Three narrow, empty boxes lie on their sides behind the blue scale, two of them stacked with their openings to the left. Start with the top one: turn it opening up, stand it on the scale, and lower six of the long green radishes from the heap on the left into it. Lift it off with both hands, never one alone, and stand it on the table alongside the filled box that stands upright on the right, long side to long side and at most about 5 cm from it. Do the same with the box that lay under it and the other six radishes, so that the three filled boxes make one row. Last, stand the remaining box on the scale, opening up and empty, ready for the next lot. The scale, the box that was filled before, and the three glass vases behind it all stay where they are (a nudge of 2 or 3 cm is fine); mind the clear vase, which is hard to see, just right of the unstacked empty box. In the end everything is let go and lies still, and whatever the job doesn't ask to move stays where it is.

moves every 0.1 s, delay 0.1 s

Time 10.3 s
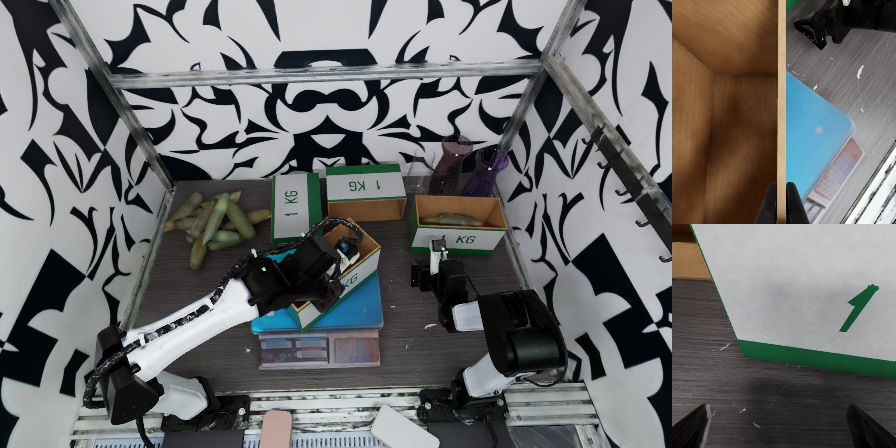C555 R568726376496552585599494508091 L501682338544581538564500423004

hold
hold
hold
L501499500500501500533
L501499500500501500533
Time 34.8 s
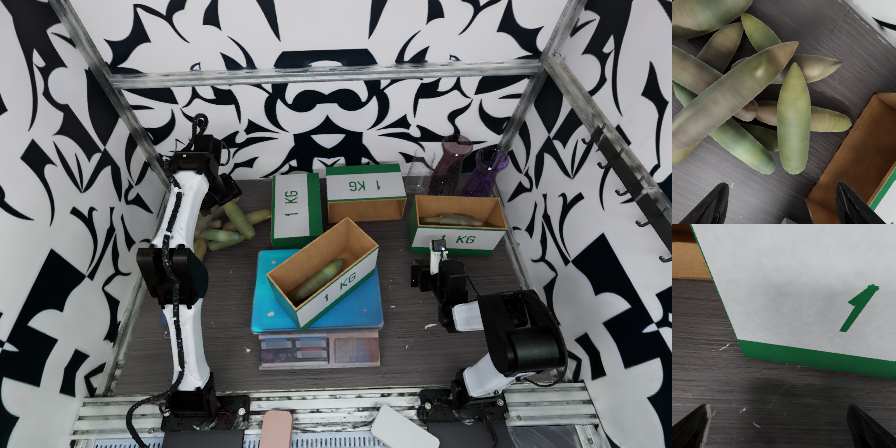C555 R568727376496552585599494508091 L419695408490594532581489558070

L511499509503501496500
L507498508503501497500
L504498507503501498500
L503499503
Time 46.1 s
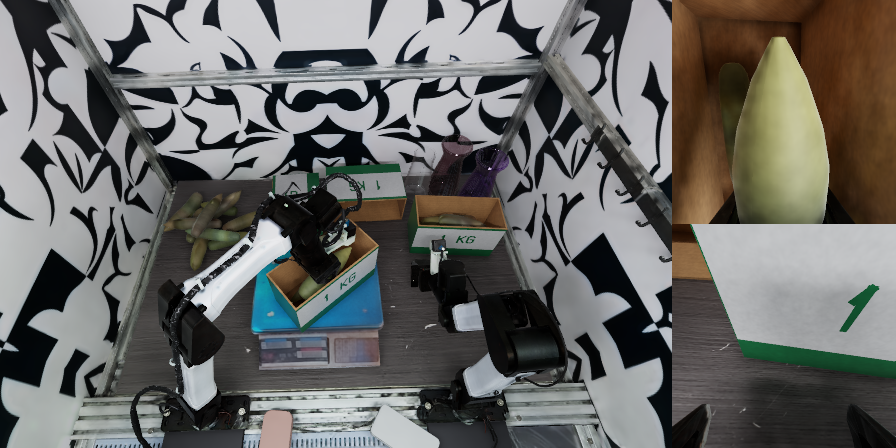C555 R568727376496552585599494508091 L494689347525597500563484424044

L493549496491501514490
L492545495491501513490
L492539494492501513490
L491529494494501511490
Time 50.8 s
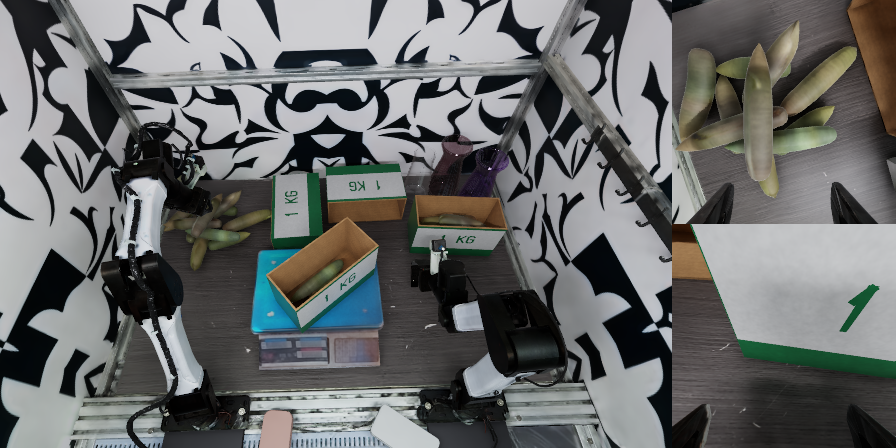C555 R568727376496552585599494508091 L404690403509592538596502473064

L486485517508499502500
L493483512507500501500
L496483509507501501500
L496484508507501501500
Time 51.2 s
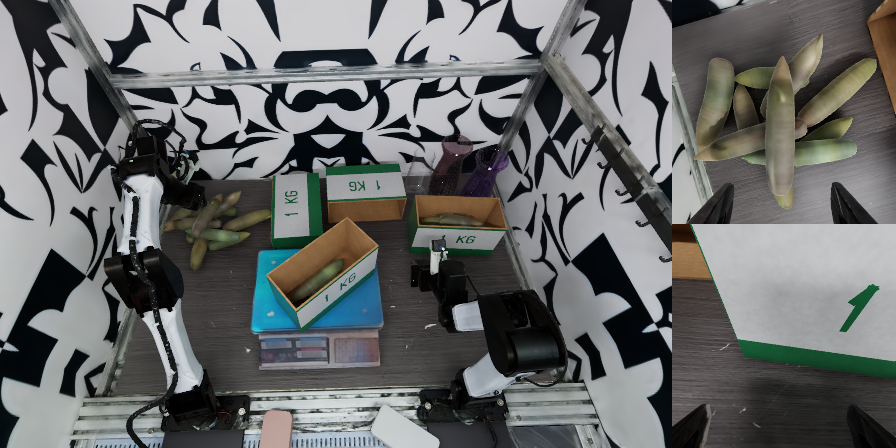C555 R568727376496552585599494508091 L400691407507591540597504475064

L496486508507501501500
L496486508506501501500
L496486507506501501500
L497487507506500501500
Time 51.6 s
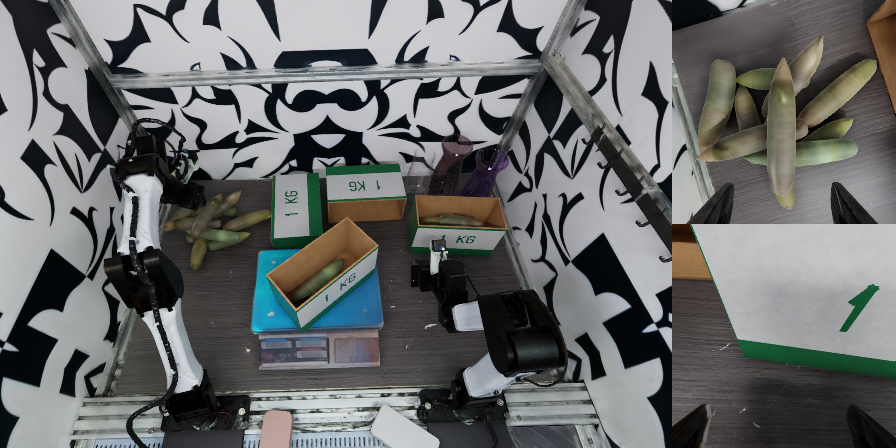C555 R568727376496552585599494508091 L400690407507591541597504474064

L499493505504500500500
L500495503
L501496502
L501497500
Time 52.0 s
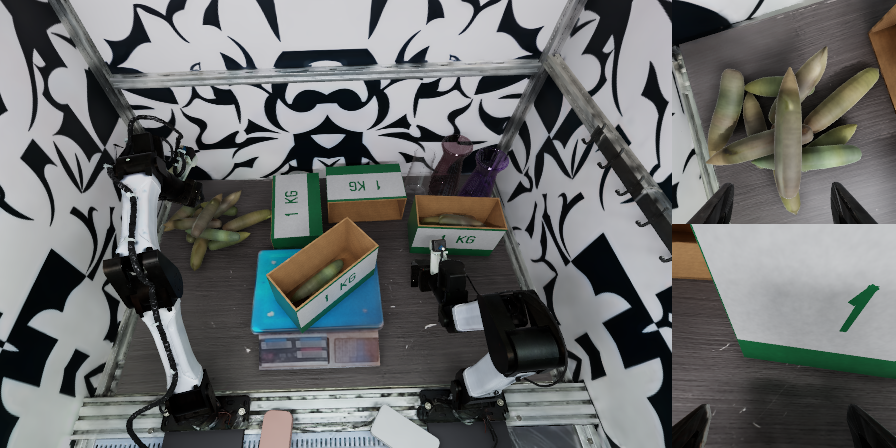C555 R568727376496552585599494508091 L399688409506590544596506474064

L501497500
L501498499
L501498498
L501499498
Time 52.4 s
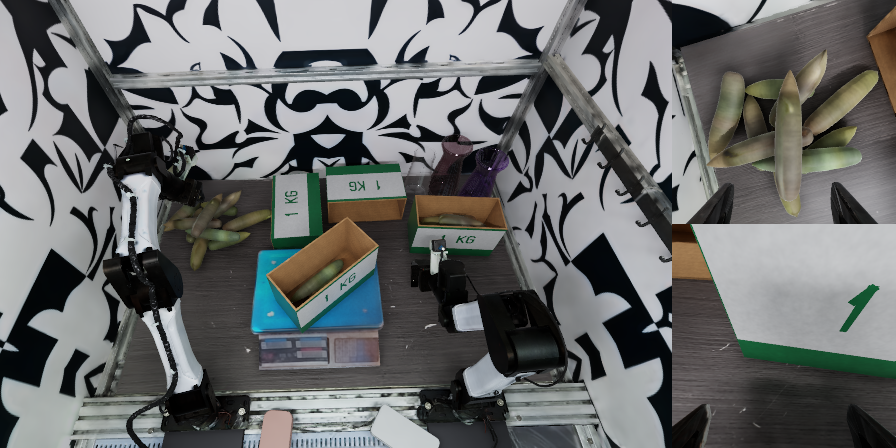C555 R568727376496552585599494508091 L399688409506589545596506474064

L501498498
L501497499
L500495499
L500495499
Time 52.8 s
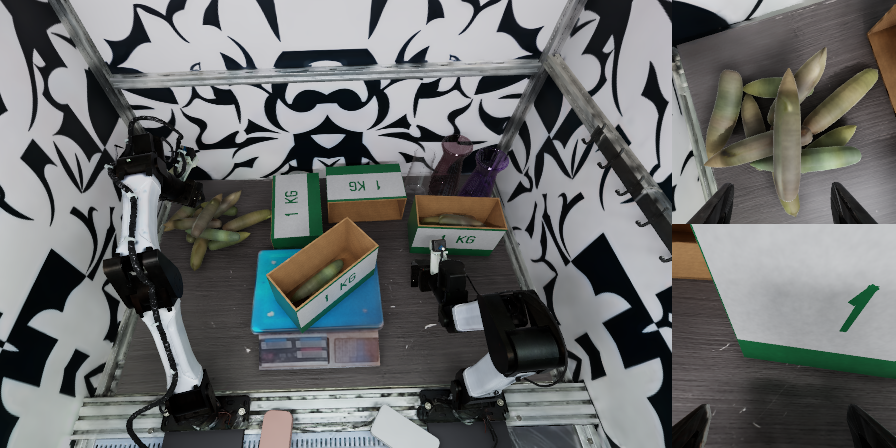C555 R568727376496552585599494508091 L399689409507589544596506474064

L500496499
L500498500
hold
hold
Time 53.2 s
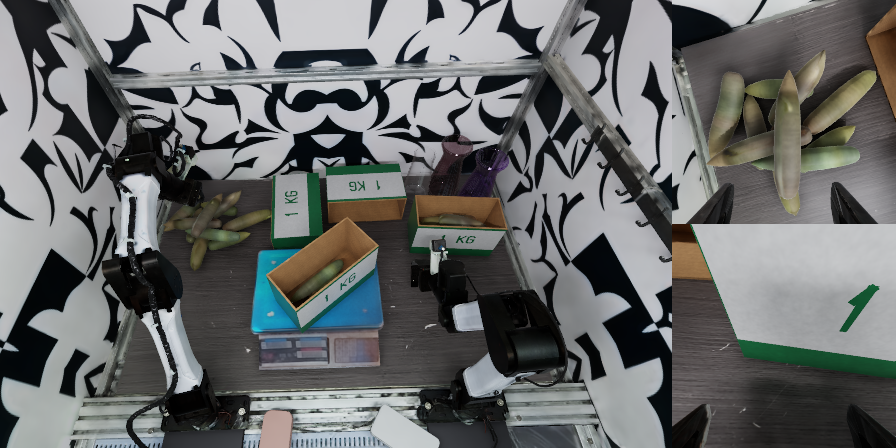C555 R568727376496552585599494508091 L399687409506589545596506474064

hold
L500516502495500500500
L499529504491499500500
L499547514490499500500
L500567523489499500500
L502574519489499500500
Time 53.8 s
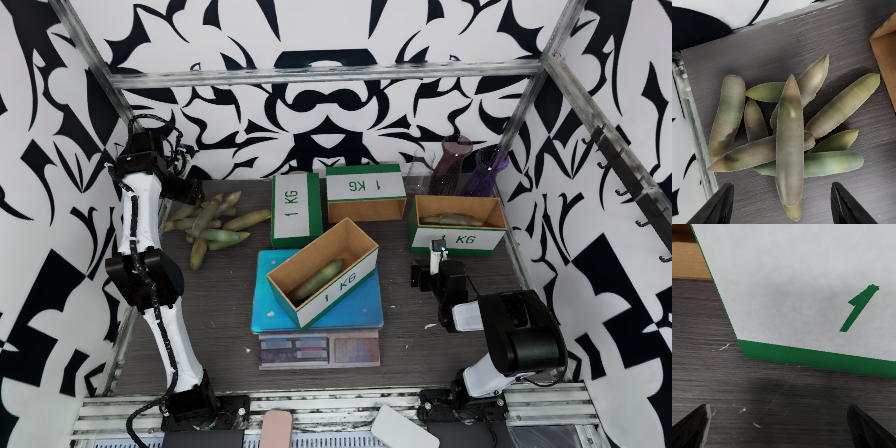C555 R568727376496552585599494508091 L399691411507590544596505474064

L502567517492499500500
L505555514495499501500
L506551513496499501500
L506551510495500501500
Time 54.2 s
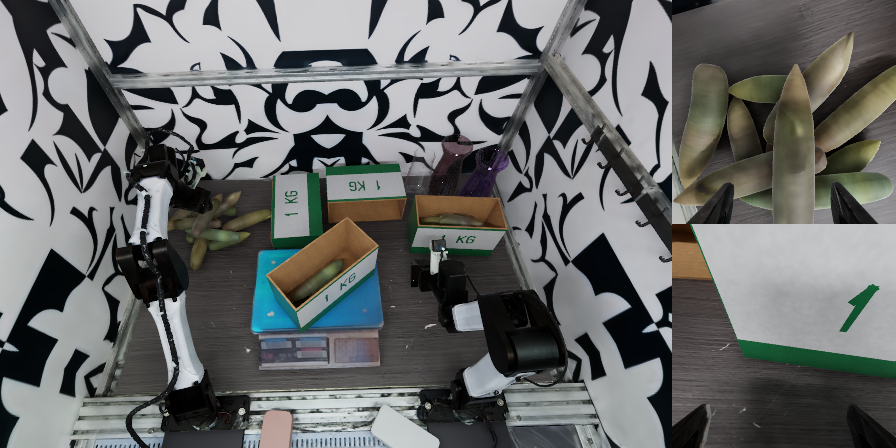C555 R568727376496552585599494508091 L398706415508592537597502474064

L505551506493500501500
L503541503494499501500
L503531501494499501500
L503524500495499502500
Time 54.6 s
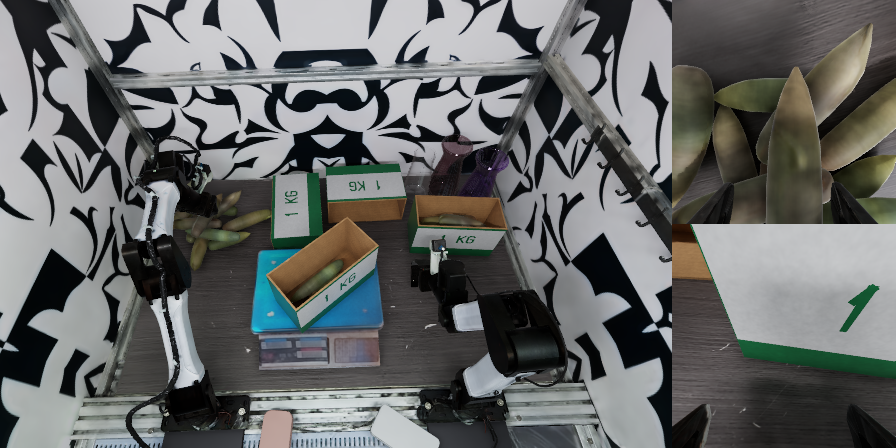C555 R568727376496552585599494508091 L400714417509593536597501474064

L503522500495499502500
L503522500495499502500
L502522500495499501500
L501519499496500501500
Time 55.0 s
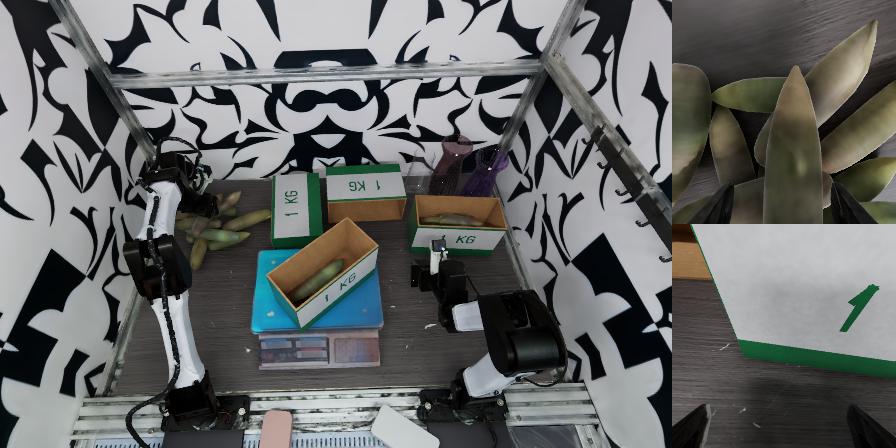C555 R568727376496552585599494508091 L400715417508593536597501474064

L500510500
hold
L500497501
L500497501
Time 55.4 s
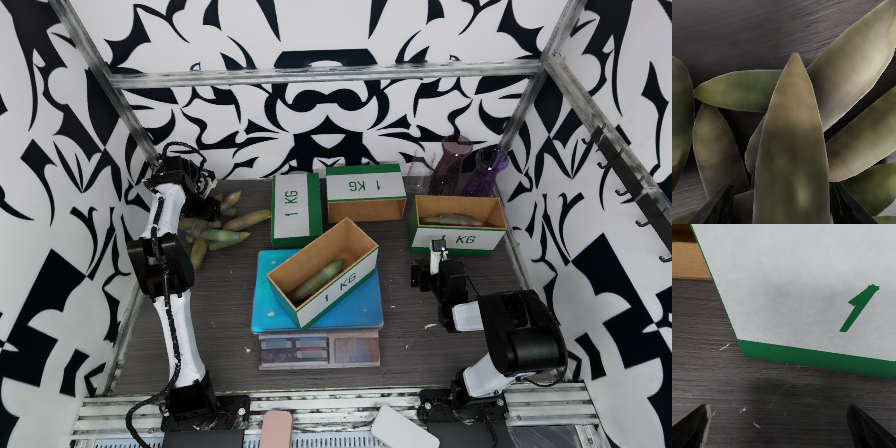C555 R568727376496552585599494508091 L400721417508595532597501474064

L500497501
L500497501
L500497500
L500497500
L500497500
L500497500
L500498500
L500498500
L500498500
L500498500
L500498500
L500498500
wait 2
L500498500500500500460
L500498500500500500460
L499498500500500500460
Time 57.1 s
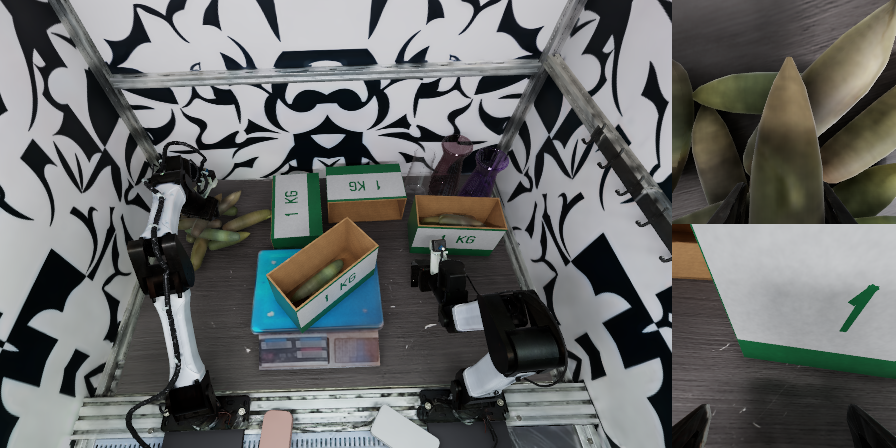C555 R568727376496552585599494508091 L401721417508594532597500474041

L498499499500499501465
L498499499500499501465
L499500499500500501465
hold
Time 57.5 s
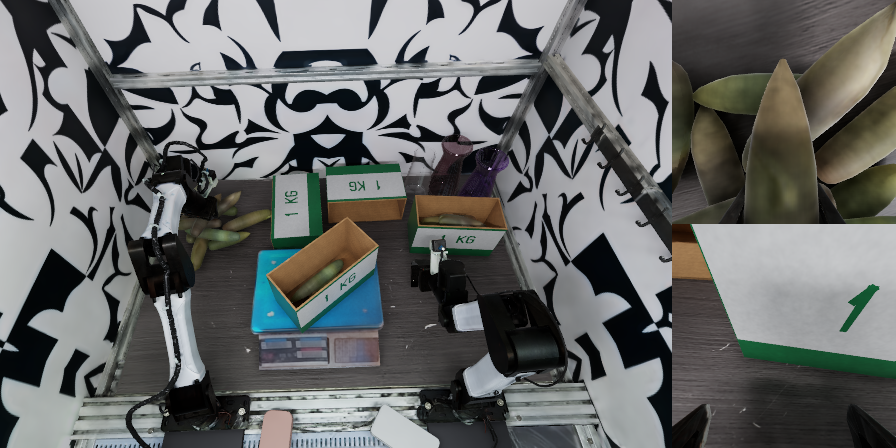C555 R568727376496552585599494508091 L401721417508594532597501474036

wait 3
L501489496
L502479493501500500490
L504455489504501500490
L507433486506502499490
L524424481508505499490
L540426477508508498490
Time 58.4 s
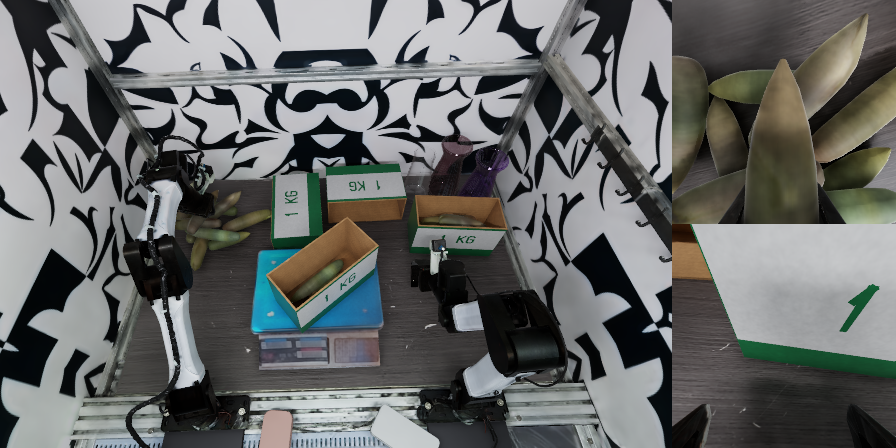C555 R568727376496552585599494508091 L401711415506594534597503474036

L557439465505512497490
L570455455501515496490
L573467449498516495490
L570470450498516495490
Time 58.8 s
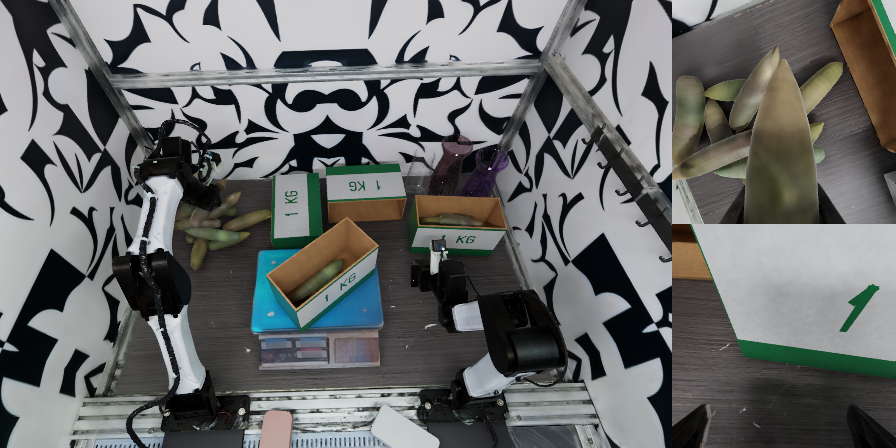C555 R568727376496552585599494508091 L417690404510591540593506464036

L567468452500515494490
L566467452500516494490
L566466451500516494490
L566466451500517494490
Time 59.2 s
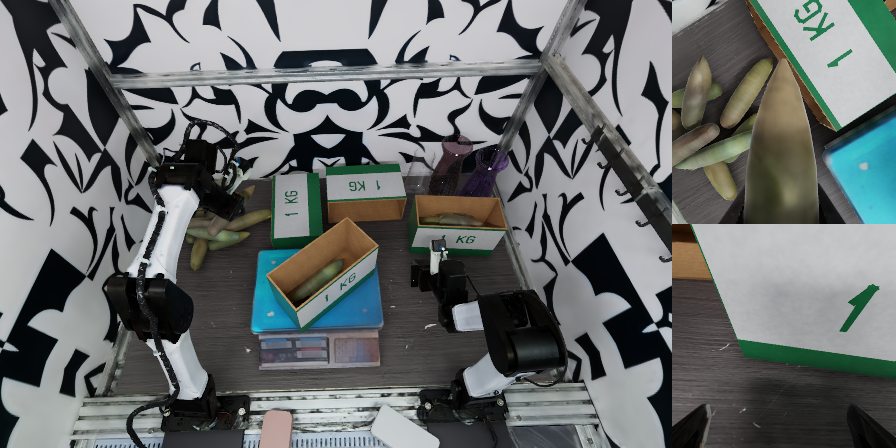C555 R568727376496552585599494508091 L435681391517591539587505450036

L565467452499516494490
L564468454499515494490
L565469460501511494490
L566467465503508493490
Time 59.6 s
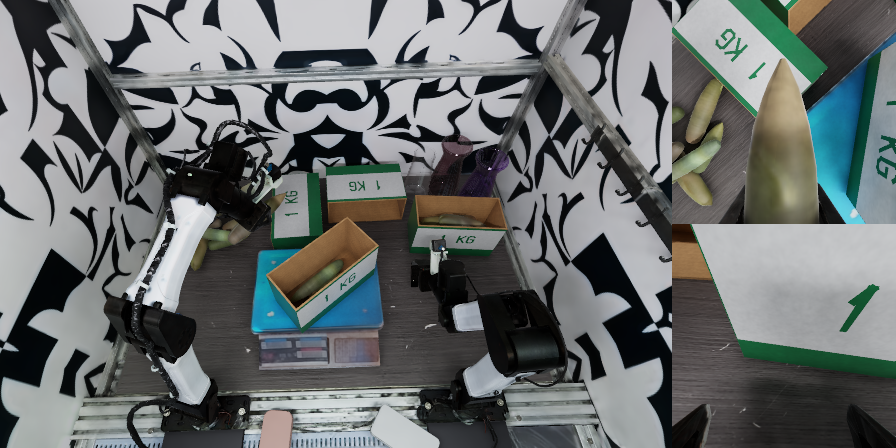C555 R568727376496552585599494508091 L459669376527589536574504433036

L566481460501505495490
L566495456499502497490
L558508457496501499490
L552516462496500501490
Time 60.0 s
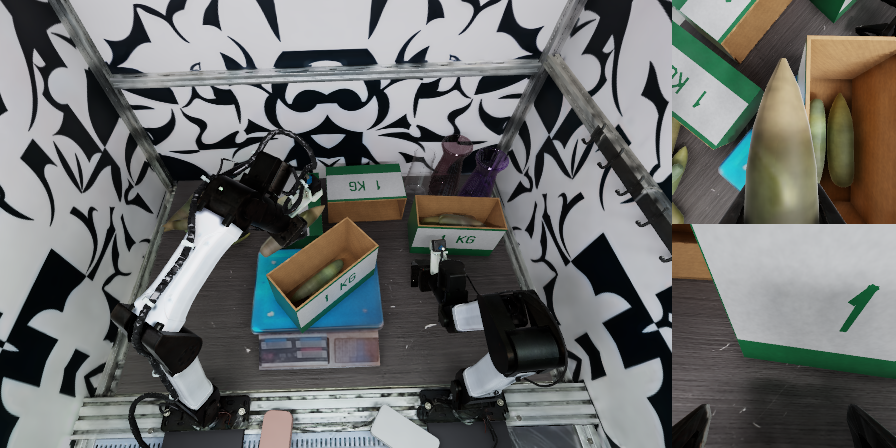C555 R568727376496552585599494508091 L482664361534588533566503425036

L537514478497499500490
L526510489499498500490
L515506500500497499490
L509504505500497499490
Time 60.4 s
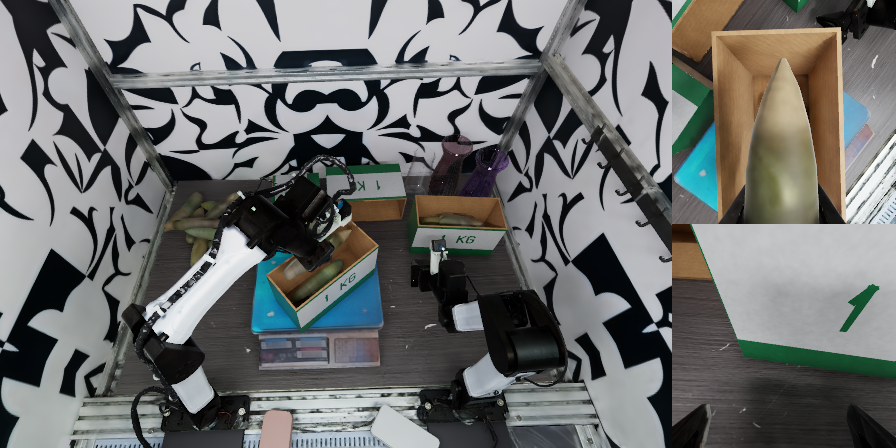C555 R568727376496552585599494508091 L494667350534590529563501422036

L508505506
L508505505
L508505505
L508505505
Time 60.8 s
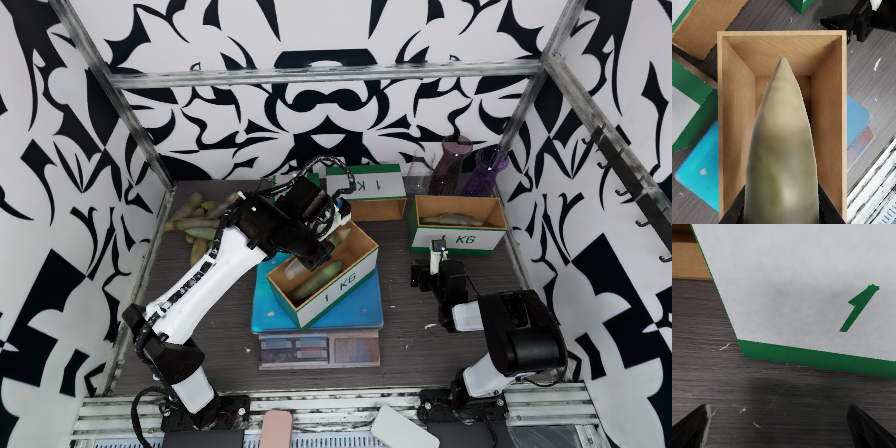C555 R568727376496552585599494508091 L493667351533590529564501423036

L508505505
L506505504
L504503502
L502500501
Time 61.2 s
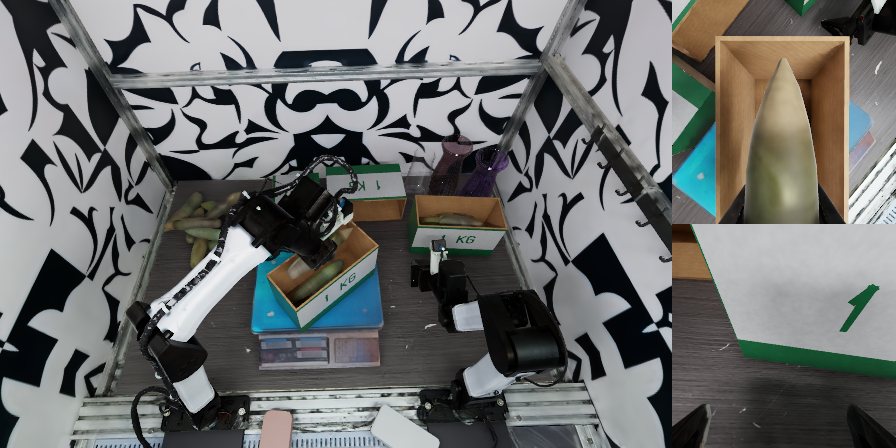C555 R568727376496552585599494508091 L495668352533590529565501424036

L501498500
L501498500
hold
hold
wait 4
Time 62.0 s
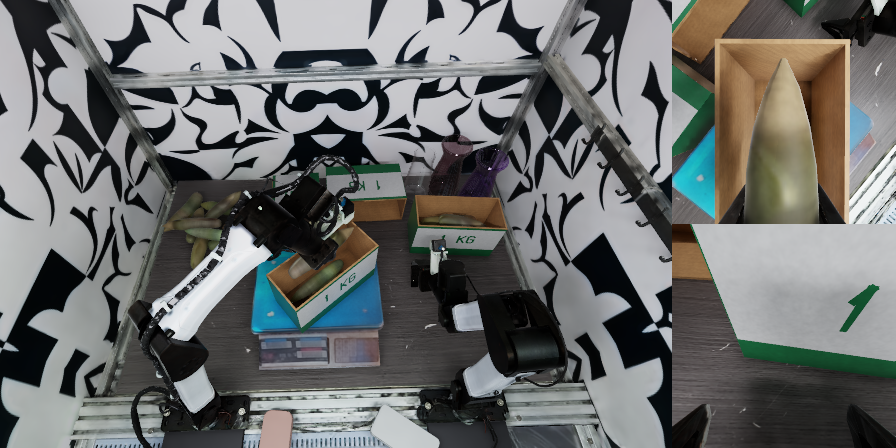C555 R568727376496552585599494508091 L495668352533589530565501424036

hold
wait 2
L505507506503500497490
L511513512506500494490
L508533509505500496490
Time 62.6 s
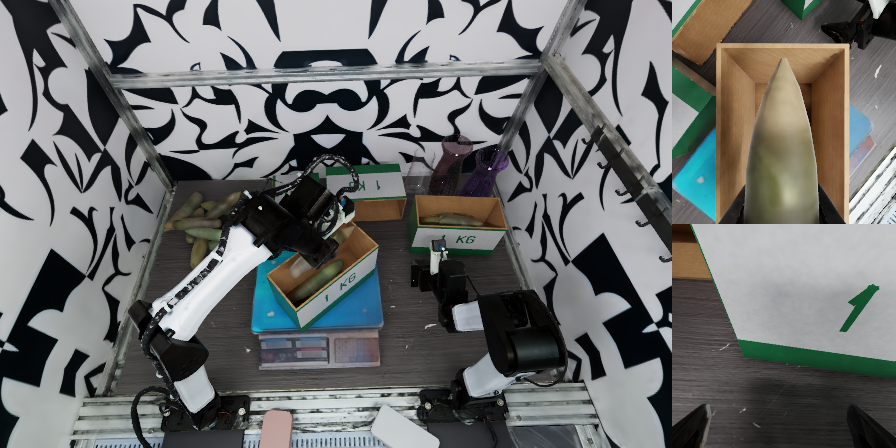C555 R568727376496552585599494508091 L496669353534589530565501424036

L501543503503500497490
L499536500504500496490
L501526502505500495490
L504518505506500494490
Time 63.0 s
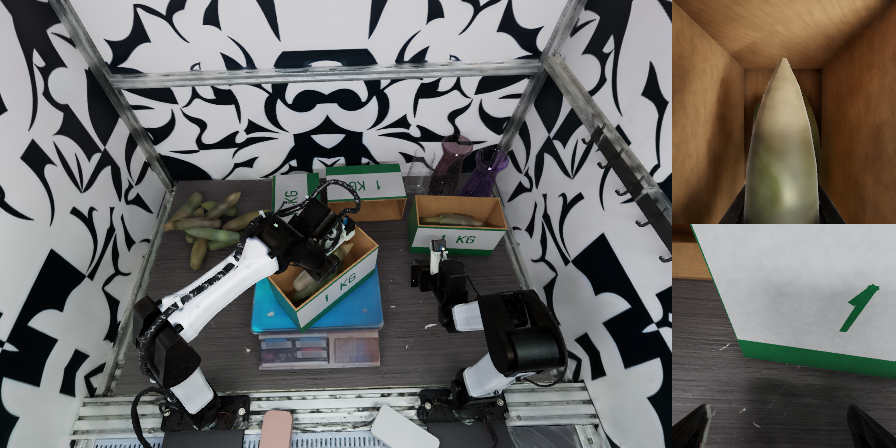C555 R568727376496552585599494508091 L496686353531591527565501424036

L504518506506499494490
L501522502504499496490
L498526500503499497490
L497521498502500498490
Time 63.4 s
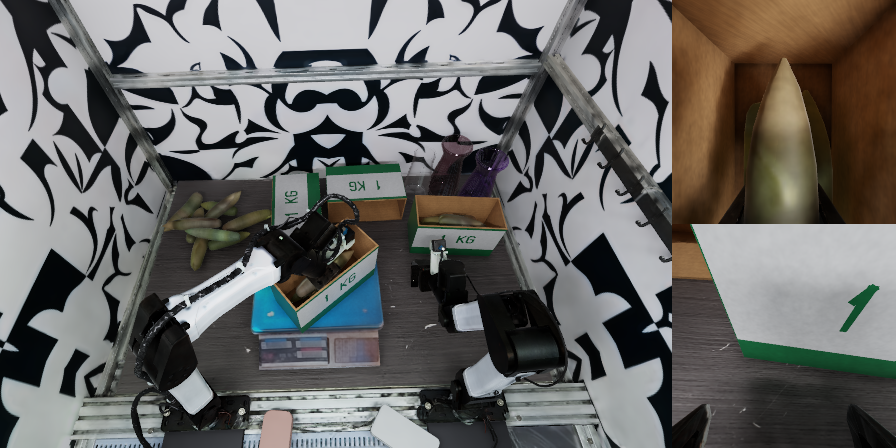C555 R568727376496552585599494508091 L496696353533590529565501424036

L496517497501500498490
L496512497
L496512497
L496512497
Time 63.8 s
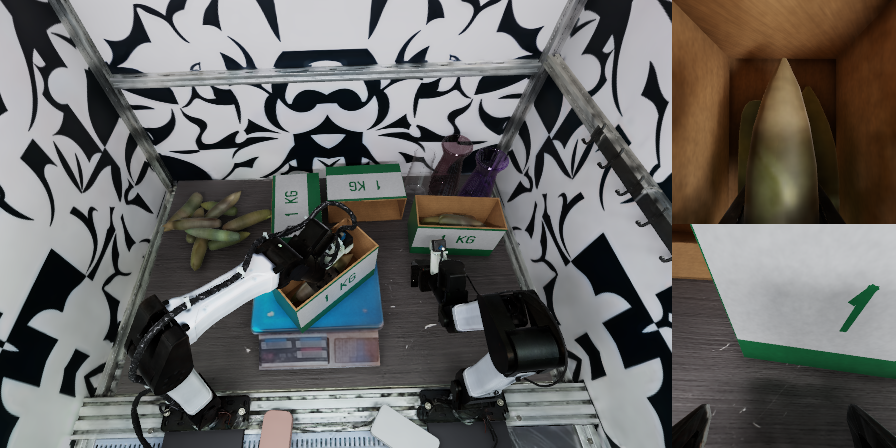C555 R568727376496552585599494508091 L496700353534589530565501424036

L495512497
L495512497
L495512497
L496512497
L496512497
L495512497499500501514
L495512497499500501511
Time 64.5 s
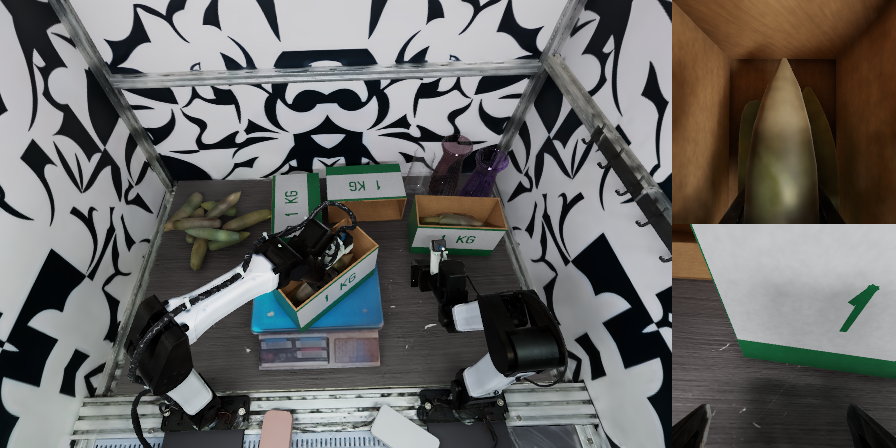C555 R568727376496552585599494508091 L496700353535589531565501424036

L496512497498500502510
L496512495497500502500
L495512495497500503500
L495512495497500503500
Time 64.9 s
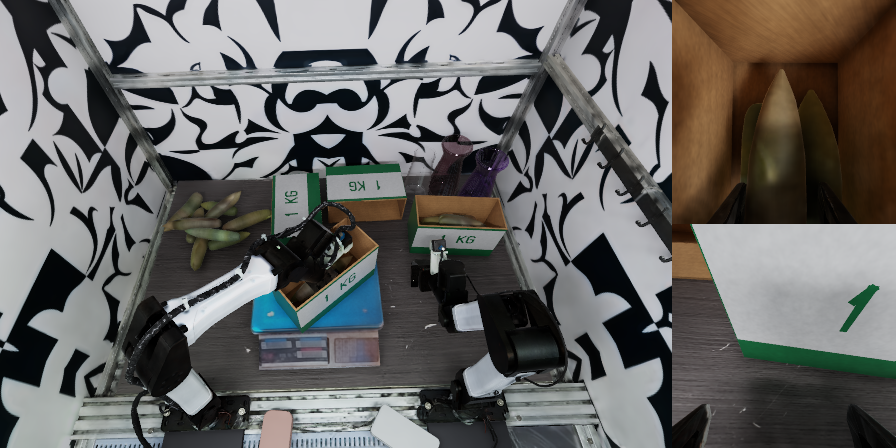C555 R568727376496552585599494508091 L496700354535588533565502424046

L495512495497500503500
L495512495497500503500
L487504487493500506500
L480497479490500510500
L476477476489500511500
L475457475489500510500
L481436481492498506500
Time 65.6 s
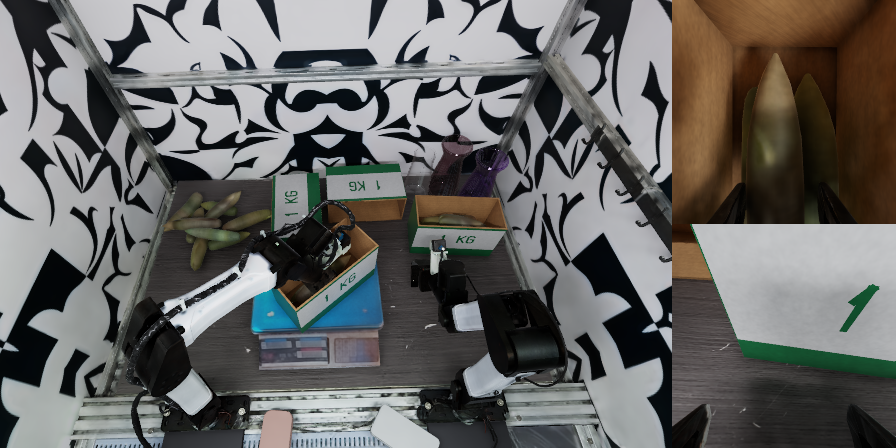C555 R568727376496552585599494508091 L494696351531591529565501424046

L483427484493496504500
L486427499496488499500
L487432512498481495500
L469466518493470496500
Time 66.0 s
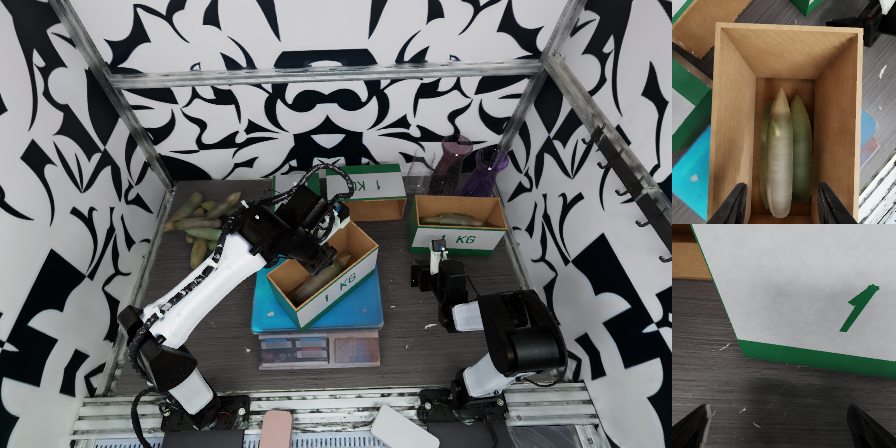C555 R568727376496552585599494508091 L494668352535588533569500427046

L451496520489462498500
L438519521485456500507
L437520521486454498507
L439514521489453496507
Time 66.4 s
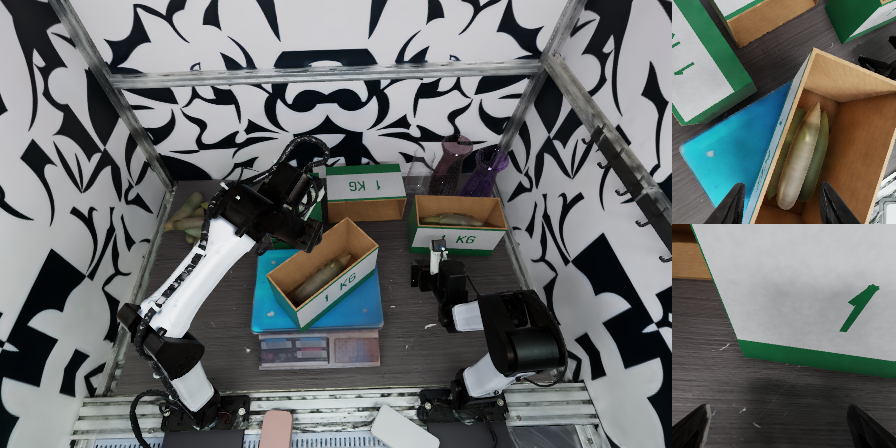C555 R568727376496552585599494508091 L483665361528589537589491456051

L440509521492452495500
L441508522493452495500
L442510522494452494500
L442514523494452495500
